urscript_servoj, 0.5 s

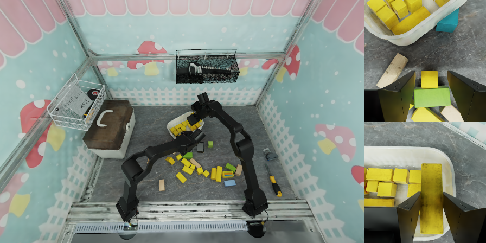R joints -25 136 124 -47 -5 -10, 533 -65 103, 43 29 -85, 57 -82 1, 24. L joints 5 111 80 -36 -21 -40, 329 5 75, 50 -5 -87, -10 -100 0, 42. Camera -124 53 887, 62 -2 -78, -2 -100 1
servoj([-0.4297, 2.3794, 2.1624, -0.8166, -0.0943, -0.1831]) # right
rq_move(183) # right
servoj([0.0879, 1.9360, 1.3883, -0.6320, -0.3624, -0.7058]) # left
rq_move(131) # left

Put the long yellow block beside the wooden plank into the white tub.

servoj([-0.4394, 2.5054, 2.2185, -0.7707, -0.1030, -0.1829]) # right
rq_move(185) # right
servoj([0.0934, 1.9828, 1.3074, -0.5015, -0.3586, -0.7059]) # left
rq_move(130) # left
